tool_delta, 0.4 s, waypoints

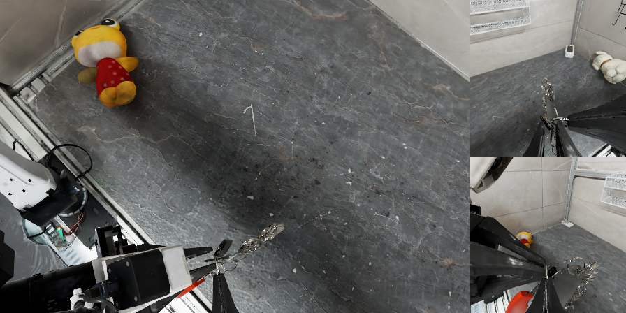R -12 384 -29, -19 19 96, 98 -1 20, 1. L -35 386 -3, 89 36 27, 29 1 -96, 14. Camera 750, 0 97 26, 100 0 0

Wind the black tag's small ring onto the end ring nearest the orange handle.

R500500500500500500499 L500500500499499500495
